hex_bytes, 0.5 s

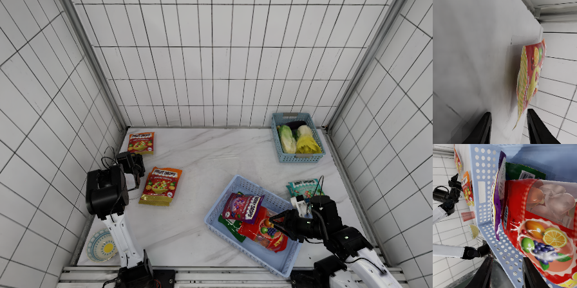R 204 765 286, -73 59 35, 53 81 -27, 36. L -381 864 634, -12 50 86, -8 -86 50, 36. Camera 890, 0 76 65, 100 0 0

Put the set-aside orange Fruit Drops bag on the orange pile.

8008008008008008009CD8047EE8098058037F198E
